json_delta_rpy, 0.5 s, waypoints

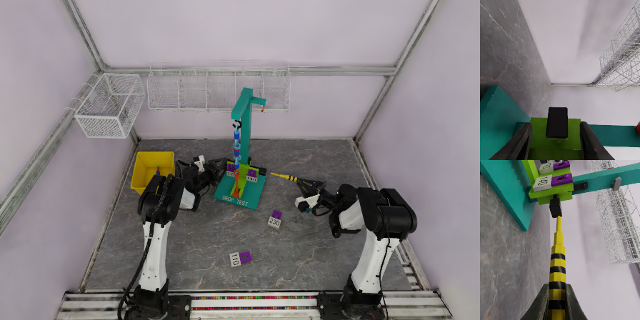R 416 -201 98, 70 71 -8, 18 -7 98, 17. L 518 112 88, 71 -70 -4, 2 -4 100, 51. Camera -102 56 877, 63 -1 -77, -1 -100 1

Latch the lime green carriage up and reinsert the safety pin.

{"right": {"position": {"x": 0.0, "y": -0.7, "z": -0.8}, "rotation": {"roll": -0.1, "pitch": 0.2, "yaw": 0.0}, "grip": 0.04}, "left": {"position": {"x": 9.6, "y": -1.5, "z": 2.0}, "rotation": {"roll": 0.0, "pitch": -0.5, "yaw": 1.0}, "grip": 0.56}}
